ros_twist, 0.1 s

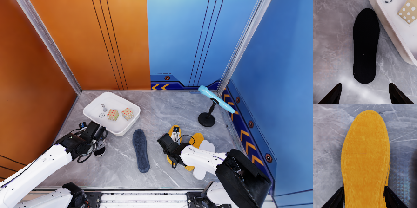R 267 -160 32, 59 -9 -81, -16 -99 -1, 58. L 236 265 118, 44 26 -86, 51 -86 0, 76. Camera -61 -64 788, 65 0 -76, 0 -100 -1

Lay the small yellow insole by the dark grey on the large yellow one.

right_twist: {linear: {x: 0.000, y: 0.000, z: 0.000}, angular: {x: 0.00, y: 0.00, z: 0.00}}
right_gripper: {position: 0.017}
left_twist: {linear: {x: 0.000, y: 0.000, z: 0.000}, angular: {x: 0.00, y: 0.00, z: 0.00}}
left_gripper: {position: 0.076}
